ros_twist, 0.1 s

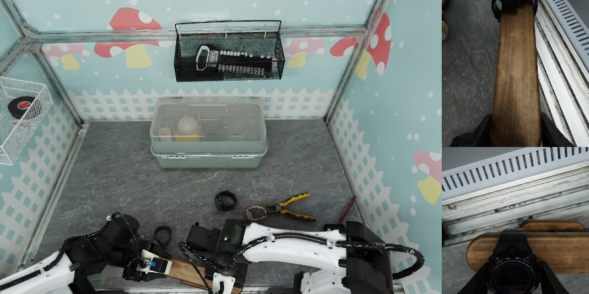R 48 -81 104, -11 7 -99, 24 97 4, 53. L 88 92 78, -2 -71 -70, -95 24 -22, 50. Camera -120 -71 886, 62 -1 -78, -1 -100 0

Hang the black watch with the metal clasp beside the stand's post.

right_twist: {linear: {x: 0.008, y: 0.029, z: -0.007}, angular: {x: -0.04, y: -0.09, z: 0.01}}
right_gripper: {position: 0.047}
left_twist: {linear: {x: -0.003, y: 0.003, z: 0.001}, angular: {x: 0.00, y: 0.00, z: 0.00}}
left_gripper: {position: 0.045}
